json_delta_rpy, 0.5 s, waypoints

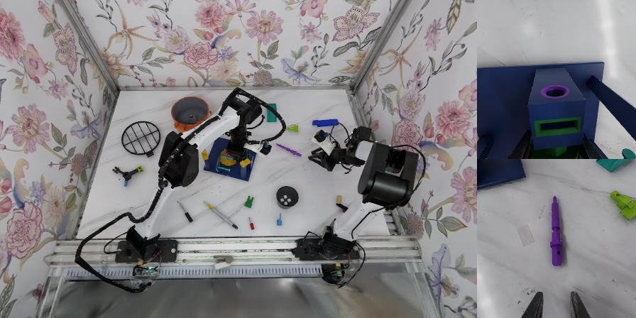R 344 -299 48, 41 63 -65, 82 -58 -5, 24. L 334 -13 71, -12 -6 -99, -94 33 10, 38. Camera -159 4 903, 50 -1 -87, -1 -100 0

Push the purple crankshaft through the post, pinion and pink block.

{"right": {"position": {"x": 4.7, "y": 9.2, "z": -13.1}, "rotation": {"roll": 4.5, "pitch": -7.9, "yaw": 2.1}, "grip": 0.27}, "left": {"position": {"x": 0.0, "y": 0.0, "z": 0.1}, "rotation": {"roll": -0.1, "pitch": 0.0, "yaw": -0.1}, "grip": 0.00}}
